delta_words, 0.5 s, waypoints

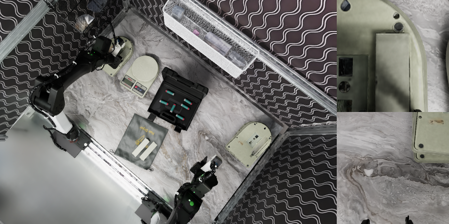R 185 944 -108, 45 71 54, 77 0 -63, 30. L -271 1041 433, 31 87 38, 78 0 -63, 39. Camera 1096, 0 99 13, 100 0 0

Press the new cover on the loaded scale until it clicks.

R right 0 close 1 L right 1 up 17 away 1 tipaway 0 close 1
